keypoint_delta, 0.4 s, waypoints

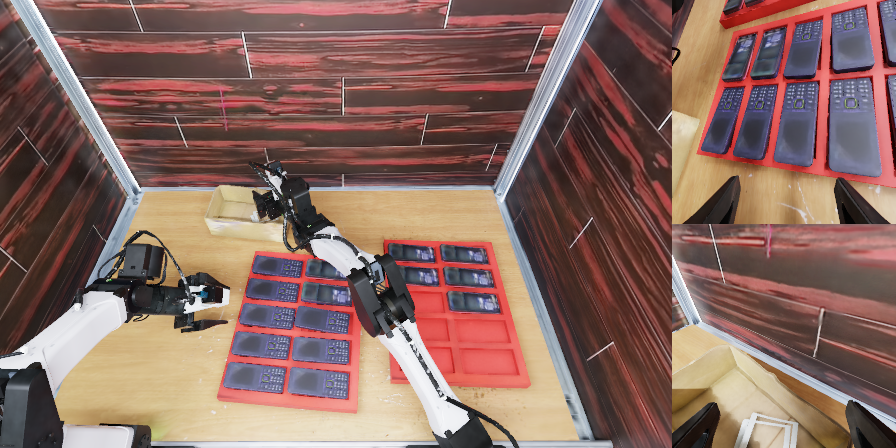R -182 737 729, -54 20 82, 84 0 55, 88. L -255 754 391, 71 66 26, 4 33 -94, 65. Camera 879, -1 77 63, 100 1 0

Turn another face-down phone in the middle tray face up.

R537458467500513501510512501 L503500504501499501501504493
